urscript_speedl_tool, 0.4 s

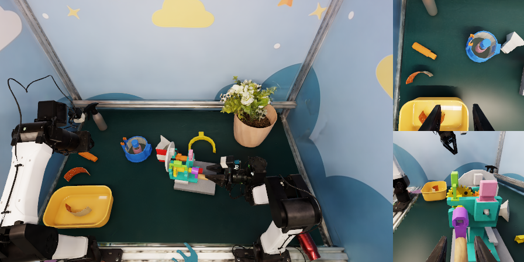R 53 744 395, -99 3 16, 16 2 99, 36. L -400 623 443, 1 87 49, 100 -4 5, 39. Camera 898, 0 77 63, 100 0 0

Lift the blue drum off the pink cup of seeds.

speedl(in_tool([0.000, 0.000, 0.000, 0.00, 0.00, 0.00]), a=5) # right
rq_move(165) # right
speedl(in_tool([0.028, 0.066, 0.121, -0.05, -0.16, 0.12]), a=5) # left
rq_move(125) # left
